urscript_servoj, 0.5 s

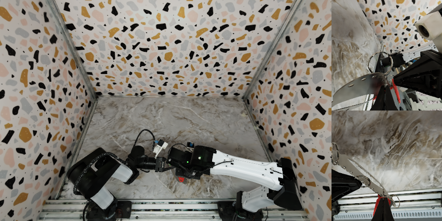R joints 70 86 74 -69 11 79, 129 -40 151, 23 7 -97, -15 -98 -11, 2. L joints -38 93 15 70 56 -59, 162 4 137, -6 -100 -7, -42 -3 91, 2. Camera -121 57 875, 64 -1 -76, 0 -100 2
servoj([1.2195, 1.5085, 1.2945, -1.2031, 0.1871, 1.3734]) # right
rq_move(250) # right
servoj([-0.6663, 1.6268, 0.2689, 1.2304, 0.9738, -1.0374]) # left
rq_move(249) # left

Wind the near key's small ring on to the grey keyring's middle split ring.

servoj([1.2206, 1.5225, 1.3040, -1.2197, 0.2184, 1.3914]) # right
rq_move(255) # right
servoj([-0.6726, 1.6209, 0.2448, 1.2600, 1.0284, -1.0671]) # left
rq_move(255) # left
